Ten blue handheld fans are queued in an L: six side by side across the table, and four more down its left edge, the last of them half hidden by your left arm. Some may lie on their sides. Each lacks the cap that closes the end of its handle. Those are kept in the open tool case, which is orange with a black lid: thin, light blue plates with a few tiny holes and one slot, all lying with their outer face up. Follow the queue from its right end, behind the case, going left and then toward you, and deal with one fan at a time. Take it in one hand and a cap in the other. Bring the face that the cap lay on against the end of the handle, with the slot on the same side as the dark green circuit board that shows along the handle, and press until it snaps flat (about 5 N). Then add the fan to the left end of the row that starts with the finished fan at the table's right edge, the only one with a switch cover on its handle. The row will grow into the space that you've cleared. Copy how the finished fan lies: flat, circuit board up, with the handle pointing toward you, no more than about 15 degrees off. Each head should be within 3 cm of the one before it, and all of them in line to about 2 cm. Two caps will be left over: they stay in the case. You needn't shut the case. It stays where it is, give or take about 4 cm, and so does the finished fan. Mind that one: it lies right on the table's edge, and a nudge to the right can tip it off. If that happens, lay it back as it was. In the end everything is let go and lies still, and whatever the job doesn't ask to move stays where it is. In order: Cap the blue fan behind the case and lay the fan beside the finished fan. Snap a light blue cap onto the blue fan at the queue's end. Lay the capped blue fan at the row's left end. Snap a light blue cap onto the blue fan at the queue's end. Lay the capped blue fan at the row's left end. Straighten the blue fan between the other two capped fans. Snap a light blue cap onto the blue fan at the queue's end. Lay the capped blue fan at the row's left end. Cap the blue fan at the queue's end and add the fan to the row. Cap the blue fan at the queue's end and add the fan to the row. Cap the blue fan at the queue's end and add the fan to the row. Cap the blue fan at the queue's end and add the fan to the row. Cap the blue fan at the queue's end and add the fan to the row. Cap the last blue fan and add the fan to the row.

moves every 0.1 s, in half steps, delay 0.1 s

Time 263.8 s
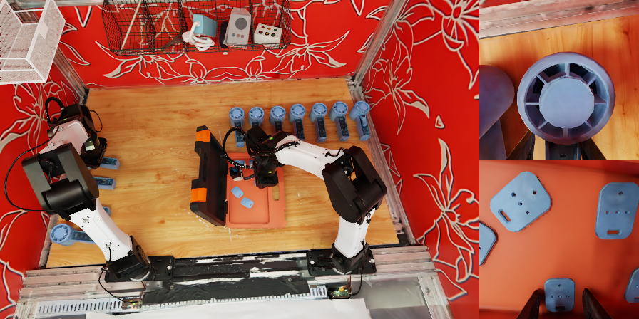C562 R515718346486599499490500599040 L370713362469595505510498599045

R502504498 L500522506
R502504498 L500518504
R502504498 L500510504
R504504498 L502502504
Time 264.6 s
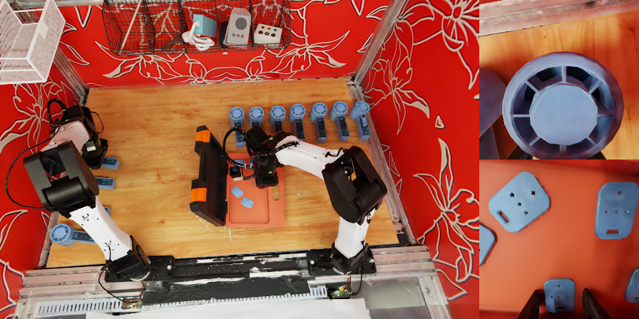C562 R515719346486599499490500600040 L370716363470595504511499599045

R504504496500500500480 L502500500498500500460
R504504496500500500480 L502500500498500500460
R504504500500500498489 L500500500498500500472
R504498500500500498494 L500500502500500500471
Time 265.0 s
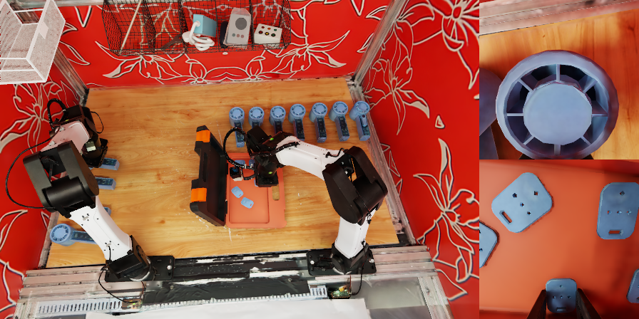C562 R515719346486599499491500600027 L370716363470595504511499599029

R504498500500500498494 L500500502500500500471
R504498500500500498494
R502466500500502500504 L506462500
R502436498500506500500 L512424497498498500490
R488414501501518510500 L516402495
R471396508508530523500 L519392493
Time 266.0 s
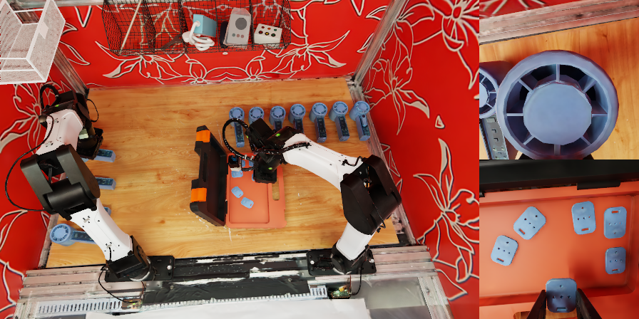C562 R511705345476597504510499599027 L372701364471596503510500599029

R451414506505546542500 L552414522546494506490
R451416506505544544500 L559424521550496504490
R453416506502544546500 L561432521554496502490
R451414508502544548500 L558432525558496503490
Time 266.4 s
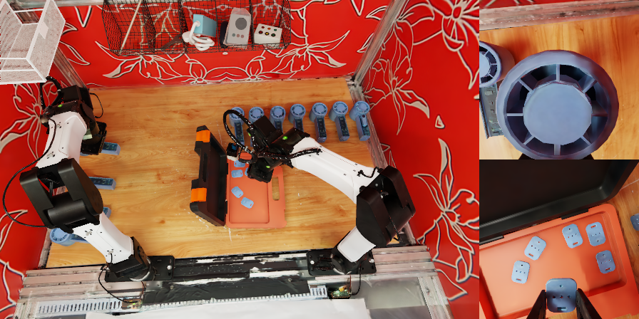C562 R506696345462592511532502595027 L381692365470594518510484598029

R451412510500542550500 L558430527560498501490
R451408510500542550500 L558428527560500499490
R451406510498540552500 L556426526562502499490
R453404510498540554500 L558426525562502497490
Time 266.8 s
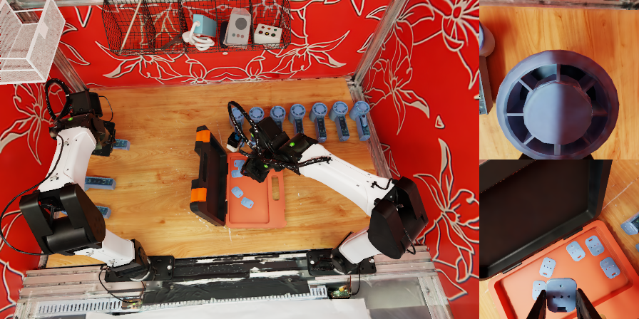C562 R500688344449584518550512586027 L391687366470588538511463592029

R453402508498538556500 L558426523562504497490
R455400509496538556500 L558424523563504495490
R453398510496536556500 L559422521563506495490
R455394511495536558500 L559420519563506493490
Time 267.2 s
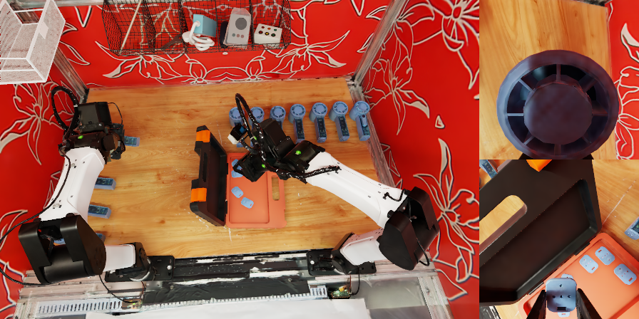C562 R495680343437573525561527574027 L400681366473577557513444582029

R457394511493534560500 L559416515565508491490
R461392509493532560500 L559414513565508491490
R463390511493532560500 L560410509565510489490
R463388509491530561500 L560408509565510487490
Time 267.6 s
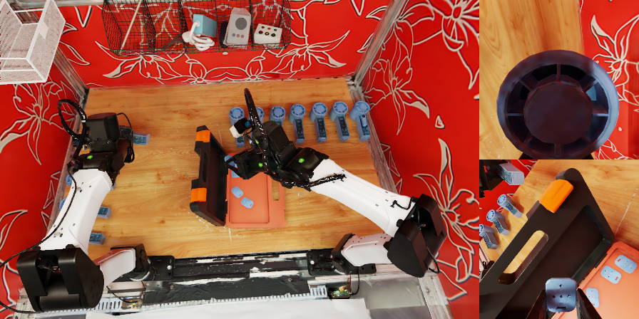C562 R489672342427561531564547561027 L410676366479564574514427567029

R465388509491530561500 L556406504563510487490
R467388509491530561500 L556406500563512485490
R471386510489530561500 L557404494564512483490
R473384512489530563500 L557402490564512481490
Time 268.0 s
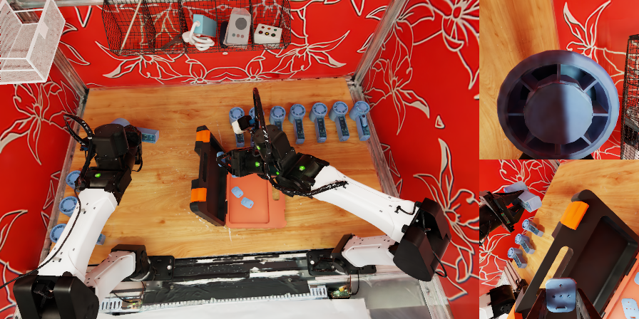C562 R484665341419547534559566546027 L419670365487547587514414549029

R477384512489528565500 L555400486564514479490
R479386512489528565500 L552398482564514479490
R479386510487526565500 L548396476562512477490
R479384510487526565500 L550396472562514475490
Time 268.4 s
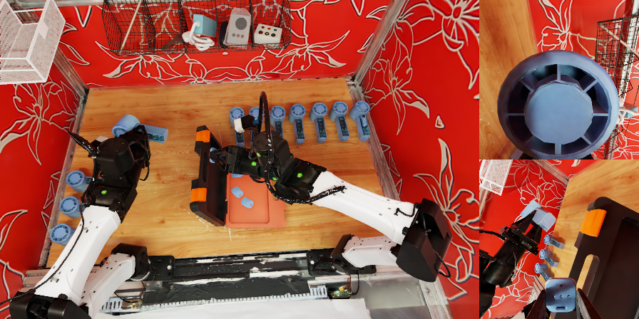C562 R479658340414533539547583531027 L428663362498529596510405529029

R479386510485524567500 L547394468560514473490
R483396513485524563500 L537400465558512472490
R489414515490520551500 L522410472548508478490
R483432517493516542500 L518418469544506479490
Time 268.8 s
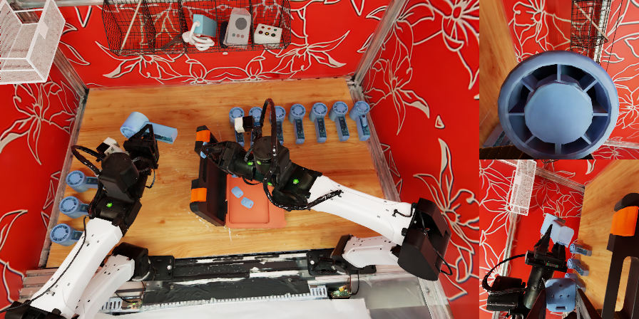C562 R475649339412517544527595517027 L436656359508510599502401510029

R479446516495512534500 L516426469540506481490
R475454512498510530500 L519434467536508481490
R485450511502510524500 L508440475531504482490
R489442513506508523500 L502444478527502486490
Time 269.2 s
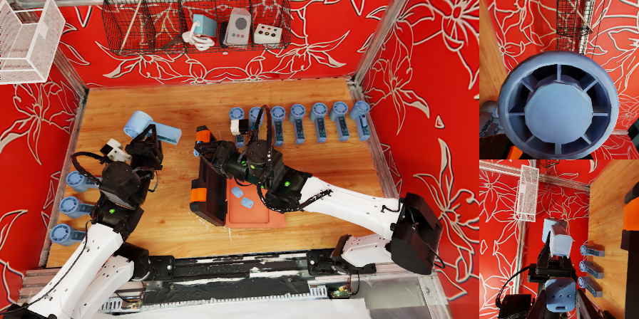C562 R471649339412513546519598509027 L440652356513500599497400500029

R491440517509508519500 L500450478525502488490
R486442519511508517500 L502452478523502488490
R484440519511508517500 L504454478523504488490
R485434517513506517500 L504456478523504488490
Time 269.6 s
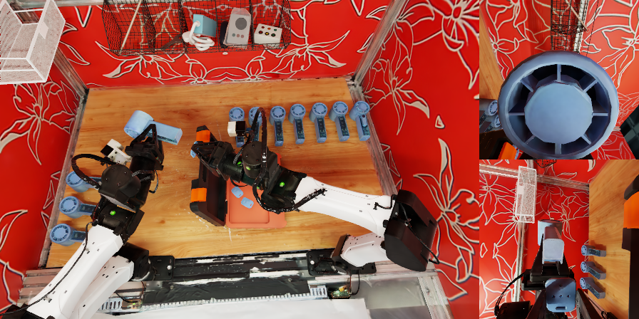C562 R468651340412513546518598506027 L441650355514496599494400497029

R487432517513506517500 L502458478523504490490
R491432515513506517500 L500456480521502490490
R495434514513506517500 L499456482521502490490
R499434512513506517500 L497456482519502491490
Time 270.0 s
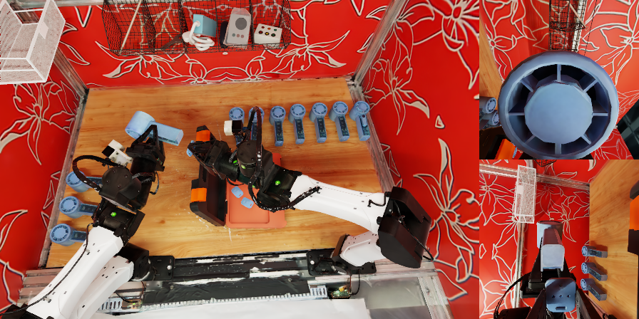C562 R466651341412513546518598506027 L442650354515495599493400496029

R499434512513506517500 L497458484519500491490
R501434512513506517500 L497458484519500491490
R501434512513506517500 L497464486517500493490
R501442510511506515500 L497476492512500495490
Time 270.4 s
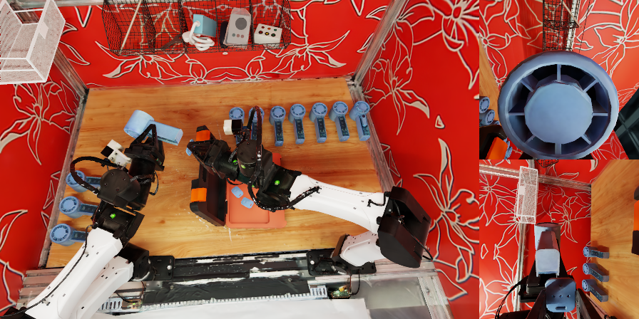C562 R466649341412511547516598507027 L442647353515490598491401491029

R502460506507504511500 L498486496506500496490
R502482504504502504500 L498494500
R502496500
hold
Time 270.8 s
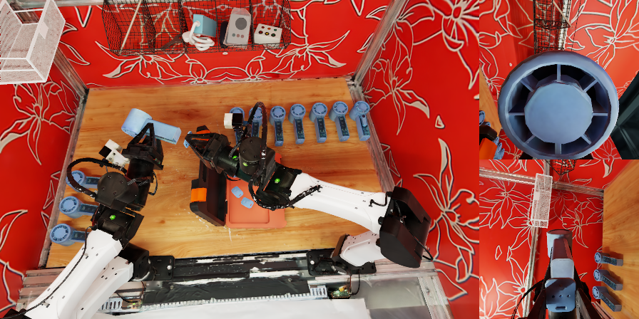C562 R466642342413504549510599511027 L442645352515486598489401487029

hold
R496500502502496500500
R490500503
R484500505500492500500
R479504508500494500500
R479508508500494500500
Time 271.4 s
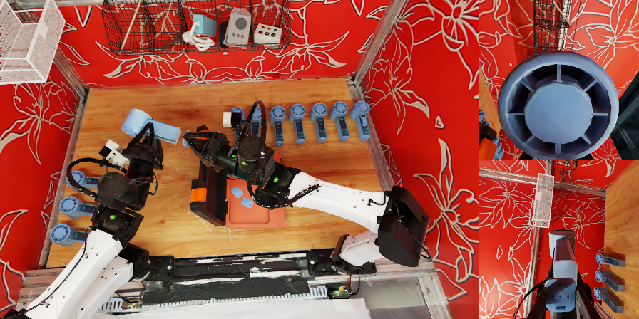C562 R465641343413503549509599511027 L442645352515486598489401487029

R486510505
R490508503
R494504502500496498490
R496502502500496500504
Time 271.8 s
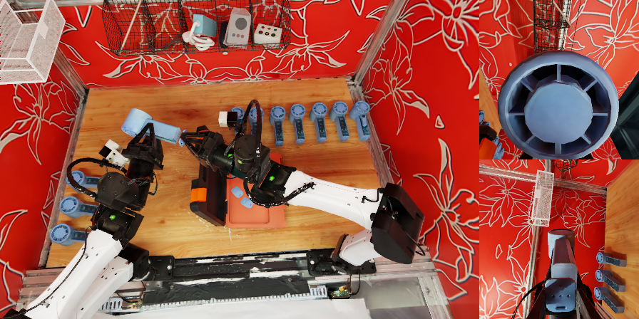C562 R463642343412503548509599512027 L442645352515486598489401487029

R496504502
R498508502
R498508502498498498490
R500506502498500498504
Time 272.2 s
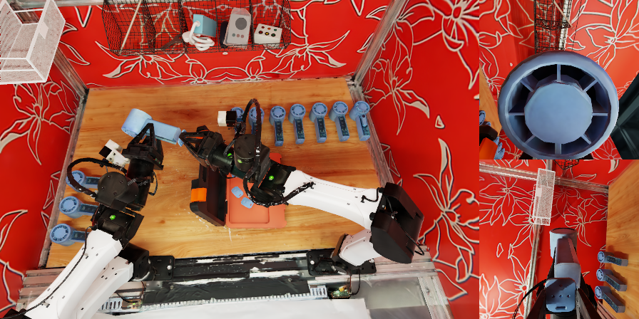C562 R462642343411502546509599512027 L442645352515486598489401488029

R500504502
hold
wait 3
R500504500
hold
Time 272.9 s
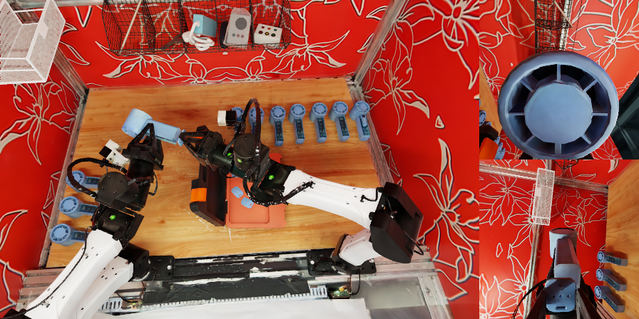C562 R462642343411503546509599512027 L442645352515486598489401488029

hold
R500502500500500500490
R500500500500500500504
hold
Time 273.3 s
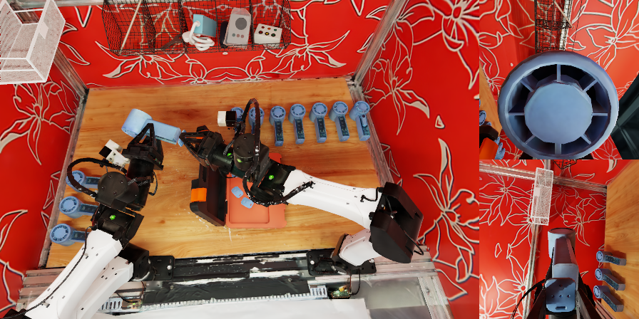C562 R462642343411503546510599511027 L442645352515486598489401488029

R502502500
R502504502
R502504502
R502504502
R502504500
R502504500
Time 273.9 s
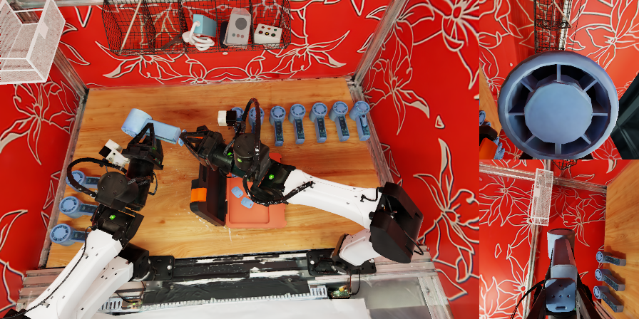C562 R462642344412503547510599511027 L442645352515486598489401488029

R502504500500500500490
R500504498500500500504
R500504498
R500504498
R500504498
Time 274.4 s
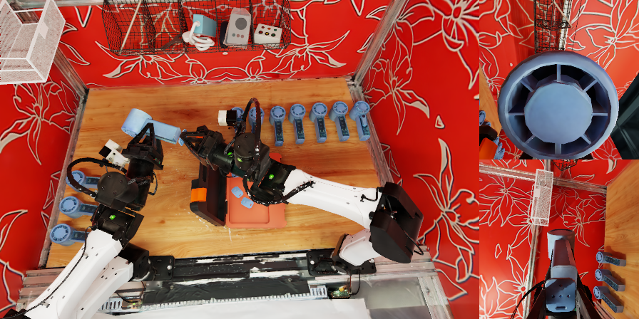C562 R463642344412503547510599511027 L442645352515486598489401488029

R500504498
R500504498
hold
hold
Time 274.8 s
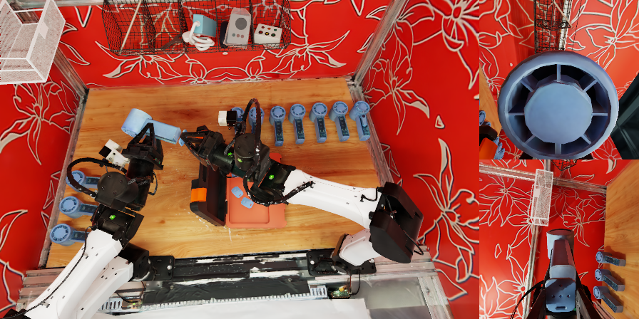C562 R463643344412503547510599511027 L442645352515486598489401488029

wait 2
R494494500502498502500
R488488501
R484490503
R482488505
R482480505502498504490
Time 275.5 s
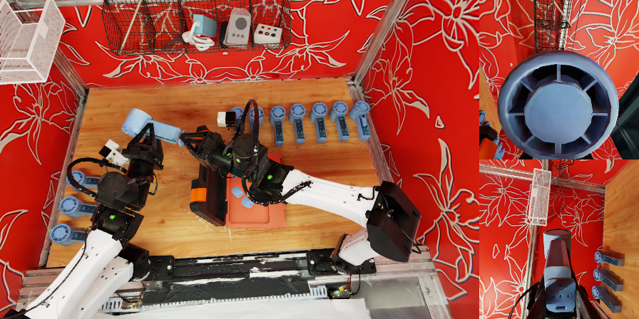C562 R462645344412504547510599511027 L442645352515486598489401488030

R482474505
R471486508502500502504
R463496513
R455500515
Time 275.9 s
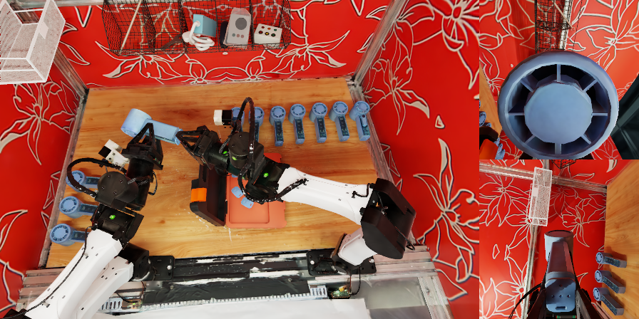C562 R459644346411503546510599511027 L441645353513486598489401488030

R453502514 L510498497
R449502514 L522496496502512500490
R447504514498496498500 L533496493504518502490
R457504509 L543496493504524502490
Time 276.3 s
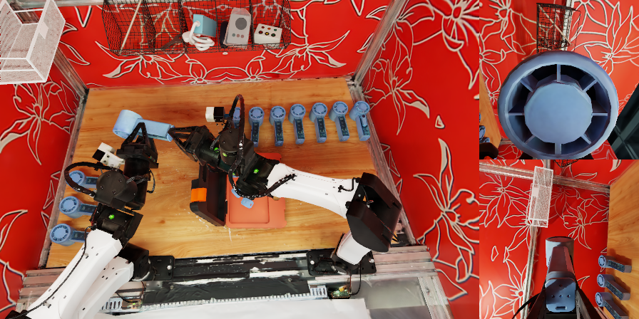C562 R454644348411502546509599512027 L435646353503487599490401488030

R472506504500496498490 L549496492504528502490
R480506500 L559494491504532504490
R482504499500498498504 L559494491504532504490
R482506501 L559494491504532504490
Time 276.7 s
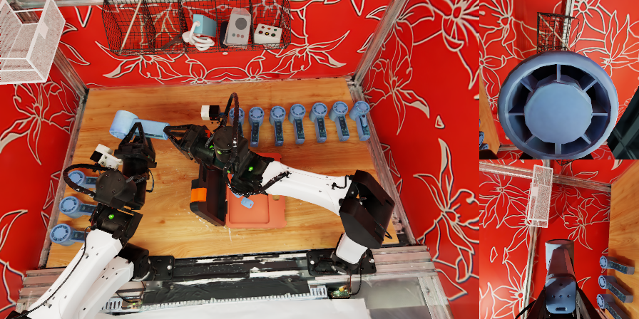C562 R452644349411502546509599512027 L433646354499487599490401487030

R482506501 L559494491504532504490
R490504497500500498500 L559494491504532502490
R500502494500502498500 L561494491504532502490
R509500489 L559494491504532504490
R517500485 L559494491504532502490
R515500487 L557494490504532502490
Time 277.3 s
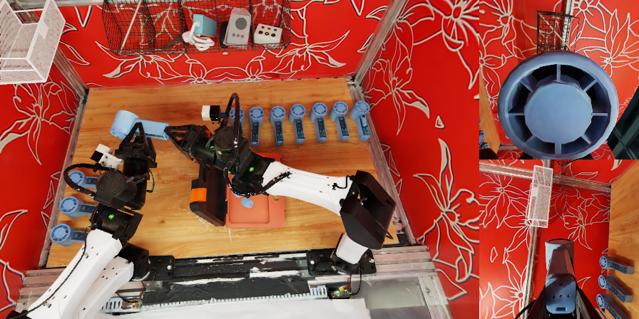C562 R452644349411502546509599512027 L434646353501487599490401488030

R515498487 L549496492504528502490
R513496487 L541496493504524502490
R515496487 L537496493504522502490
R511496489 L531496494504518502490
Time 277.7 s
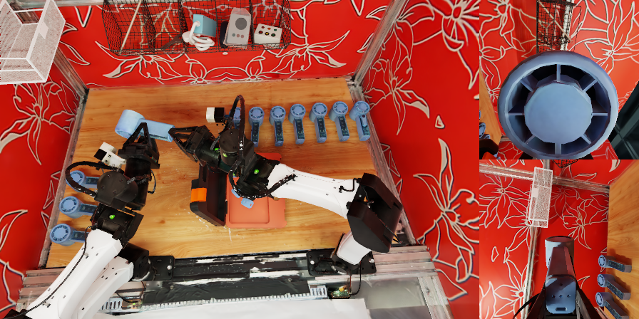C562 R455644348412502547509599511027 L438645353506487599490401488030

R511496491 L524498496502514502490
R511496491 L520498496502512502490
R513496491 L516498497502510502490
R513496493 L512500497502508500490
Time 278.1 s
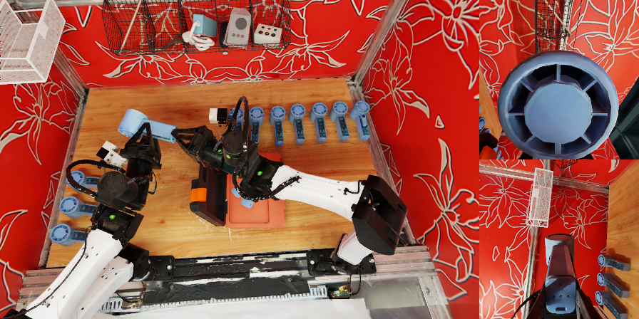C562 R457644347412502547509599511027 L440645353510486599489401487030

R508496495 L508500499
R504496496 L504500498
R502498498
hold
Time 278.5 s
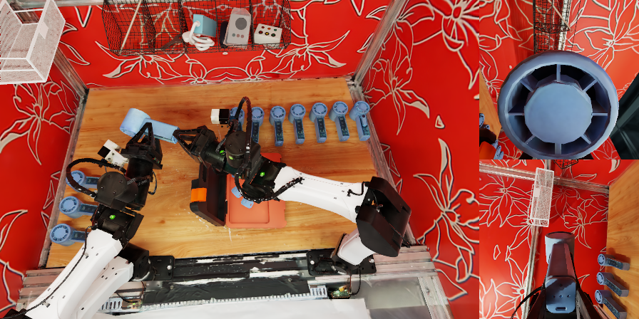C562 R458643346412502547509599512027 L441645353513486598489401487030

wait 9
R500498496498500498516
R500498496498500498516 L500504500
R502500498498500498511
R500510502 L496502500
